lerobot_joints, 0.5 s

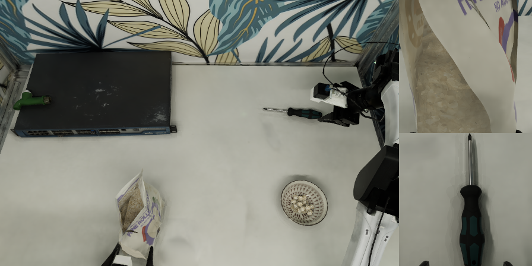R joints -20 147 141 -76 -34 -101, 522 -389 80, 28 49 -82, 96 -17 23, 56. L joints -93 90 14 15 -81 -58, 156 107 68, 98 -13 -16, -14 -99 -3, 72. Camera 54 -41 818, 47 0 -88, -1 -100 0
{"right_j1.pos": -20.0, "right_j2.pos": 146.8, "right_j3.pos": 141.2, "right_j4.pos": -76.2, "right_j5.pos": -34.1, "right_j6.pos": -101.0, "right_grip.pos": 60, "left_j1.pos": -92.7, "left_j2.pos": 89.8, "left_j3.pos": 14.3, "left_j4.pos": 15.4, "left_j5.pos": -81.2, "left_j6.pos": -58.0, "left_grip.pos": 78}

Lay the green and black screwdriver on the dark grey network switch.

{"right_j1.pos": -19.5, "right_j2.pos": 148.9, "right_j3.pos": 135.0, "right_j4.pos": -66.6, "right_j5.pos": -43.9, "right_j6.pos": -101.3, "right_grip.pos": 59, "left_j1.pos": -92.6, "left_j2.pos": 89.4, "left_j3.pos": 13.8, "left_j4.pos": 17.1, "left_j5.pos": -81.0, "left_j6.pos": -56.9, "left_grip.pos": 100}
